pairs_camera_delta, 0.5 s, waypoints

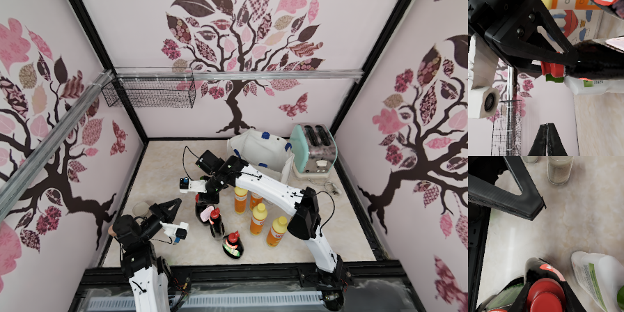R -130 171 734, -55 60 58, -9 -73 67, 31. L -210 170 700, 58 -57 59, -5 69 72, 0. Camera 856, 0 -64 -76

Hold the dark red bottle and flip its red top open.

R: position x=-7 y=-14 z=-16 rotation rx=+0.4 ry=-14.1 rz=-5.6 grip=-31 | L: position x=+0 y=-1 z=-1 rotation rx=-0.4 ry=-0.2 rz=+0.1
